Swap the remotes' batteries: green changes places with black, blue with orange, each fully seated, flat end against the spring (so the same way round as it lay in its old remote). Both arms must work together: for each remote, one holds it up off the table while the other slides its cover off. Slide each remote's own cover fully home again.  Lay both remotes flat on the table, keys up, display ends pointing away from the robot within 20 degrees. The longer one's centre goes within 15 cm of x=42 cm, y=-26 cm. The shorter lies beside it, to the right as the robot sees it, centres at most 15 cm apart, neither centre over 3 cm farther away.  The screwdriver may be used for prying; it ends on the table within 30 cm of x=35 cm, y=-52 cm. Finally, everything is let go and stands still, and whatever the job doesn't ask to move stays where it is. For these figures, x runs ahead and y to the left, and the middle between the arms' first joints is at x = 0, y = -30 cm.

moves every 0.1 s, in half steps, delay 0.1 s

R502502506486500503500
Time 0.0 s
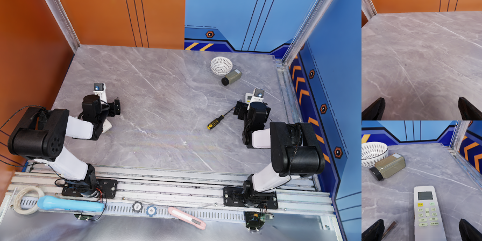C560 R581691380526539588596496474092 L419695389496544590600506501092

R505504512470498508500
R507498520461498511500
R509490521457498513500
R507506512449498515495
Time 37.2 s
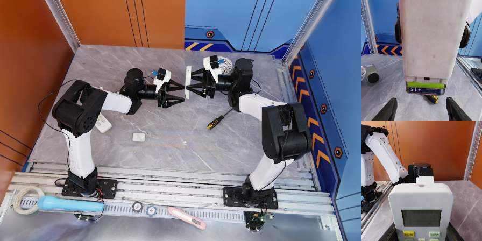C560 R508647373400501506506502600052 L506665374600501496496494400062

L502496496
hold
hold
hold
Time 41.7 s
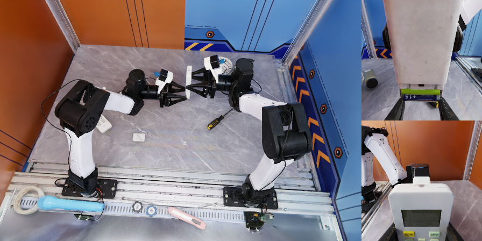C560 R508647373400501507507502600052 L508665373600500495495497400042

L500502504
L501502510
L501502508
L501500508
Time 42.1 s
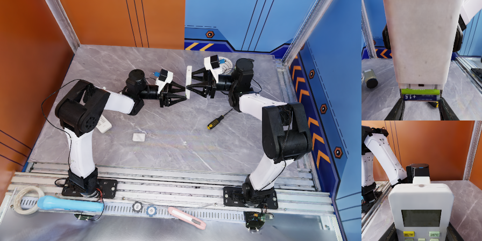C560 R508647373400501507507502600052 L508665373600500495495498400042

L499502508500506502500
L497502508500512502500
L495502508500518502500
L492502505500520502500
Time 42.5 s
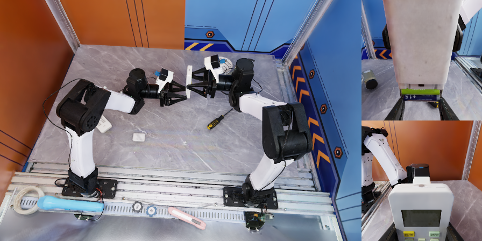C560 R508647374400501508508502600052 L508665374600499493493498400042

R498502496 L492502503498522502500
R498500494 L490502501498524502500
R498502494 L492502501498518502500
R498500494 L492502501496512502500
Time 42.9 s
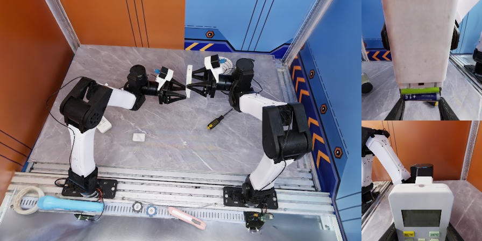C560 R508647374400501509509502600052 L508665374598499482482500402042

R498502494 L490502497496506502500
R498502496 L488500495496504502500
L484502495
L480502493
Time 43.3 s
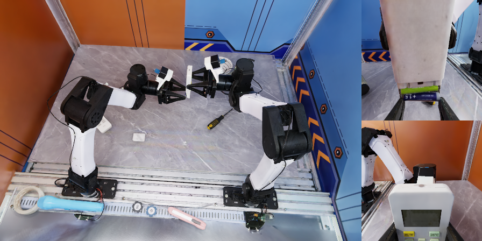C560 R508647374400501508508502600052 L507665373598499480480500402042

L476502494
L471502492494502502500
L469500492494502502500
R502500504 L472500494492502503500
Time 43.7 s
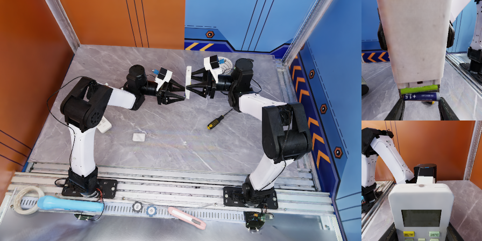C560 R508647373400501506506503600052 L507665373598499480480501402042

R506500506 L476500496492502503500
R507500508 L478498497492502505500
R507500508 L480498497492502505500
R505500508 L482498497492502505500
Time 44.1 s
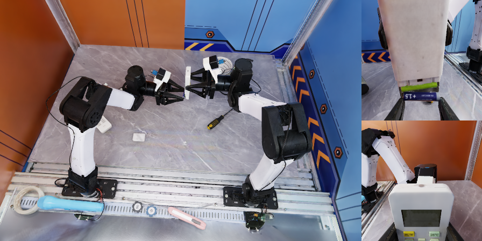C560 R507647372400501506506503600052 L505665372598499480480501402042

R502500506 L482498499492502505500
R502500506 L484498499494500502500
R502502504 L492494497
R502502504 L496488496
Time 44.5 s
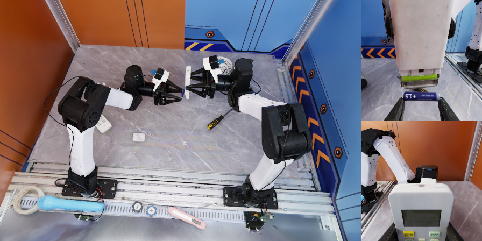C560 R507647372400501506506501600052 L503667373598500480480496402042

R502504504 L500486498
R502504504 L500490500
R502504504 L500494502
R500504502 L500498502
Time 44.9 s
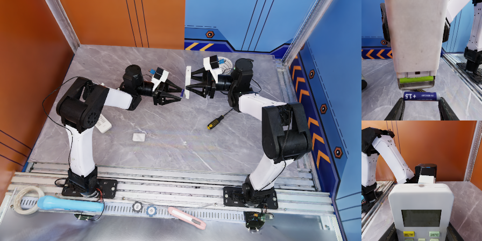C560 R508647373400501506506501600052 L503666372598500479479497402042

hold
hold
hold
hold
